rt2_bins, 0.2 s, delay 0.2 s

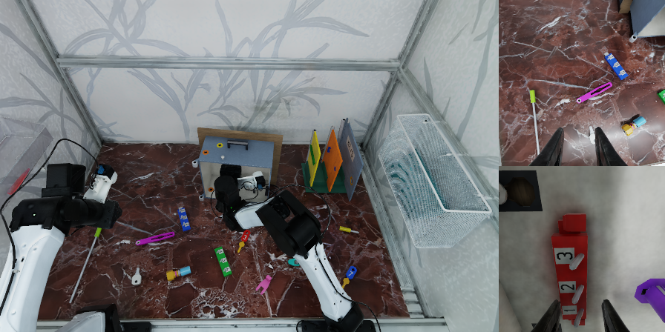R 512 -12 151, 99 -14 -1, -1 0 -100, 37. L 255 305 239, 53 -9 -85, -18 -98 -1, 31. Camera -151 -43 902, 65 -2 -76, -1 -100 2

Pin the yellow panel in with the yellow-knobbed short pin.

0 114 127 128 103 141 130 152 128 128 128 128 128 128 171
